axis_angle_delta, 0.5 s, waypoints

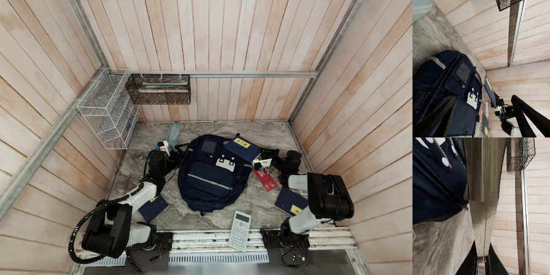R 402 -248 136, 82 54 -18, 19 4 98, 9. L 368 153 187, 79 -58 -20, -2 -35 94, 93. Camera -117 52 888, 63 -1 -78, -2 -100 0

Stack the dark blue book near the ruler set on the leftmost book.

right position: 3.2 13.9 4.0; rotation: 0.24 -0.97 0.09 9.2; gripper: 0.0
left position: 0.5 -4.6 3.8; rotation: -0.95 0.16 -0.27 21.2
